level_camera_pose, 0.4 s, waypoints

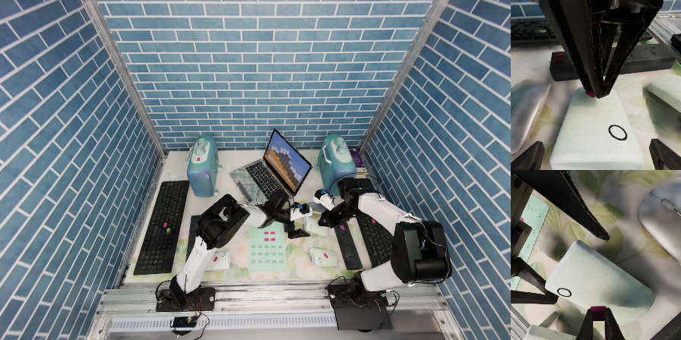R 277 808 391, -43 90 5, 78 34 53, 11. L 219 836 398, 91 41 -11, -11 -3 -99, 92. Camera 884, 0 77 64, 100 0 0
R569702348457590505578534553011 L555709350591541489489497401092

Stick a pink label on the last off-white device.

R569702348457590505577534554000 L555707350592539490489501401093
